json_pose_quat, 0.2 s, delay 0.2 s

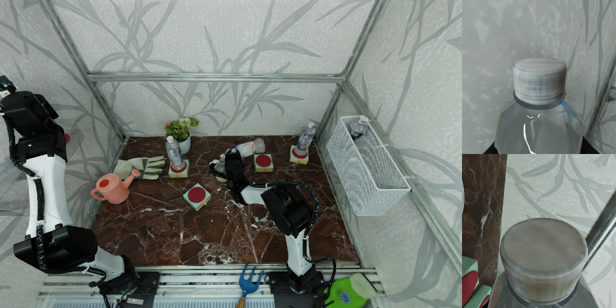R 492 -84 167, 99 -6 -11, 12 28 95, 53. L 387 561 511, 62 79 0, 79 -62 -1, 53. Camera -114 -55 896, 63 -1 -77, 0 -100 1
{"right": {"position": [0.492, -0.084, 0.167], "rotation": [0.545, 0.463, 0.585, 0.383], "gripper": 0.053}, "left": {"position": [0.387, 0.561, 0.511], "rotation": [0.312, -0.639, -0.308, -0.632], "gripper": 0.053}}

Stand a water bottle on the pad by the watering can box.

{"right": {"position": [0.509, -0.122, 0.184], "rotation": [0.424, 0.582, 0.492, 0.489], "gripper": 0.012}, "left": {"rotation": [0.311, -0.639, -0.307, -0.633], "gripper": 0.013}}
